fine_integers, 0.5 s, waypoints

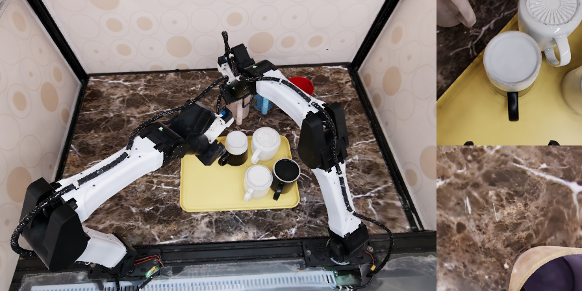R 513 -22 115, 46 28 -84, 45 -89 -6, 8. L 280 31 166, 38 -46 -80, -78 -63 -1, 49. Camera -111 33 837, 51 -1 -86, -5 -100 -2
51295,-2205,11474,-27808,-6366,-7893,772,28032,3102,16599,24861,-11896,8245,4897

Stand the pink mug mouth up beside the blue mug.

52136,-2445,10732,-27990,-6396,-8176,0,27274,3806,15879,25168,-11977,7651,4976
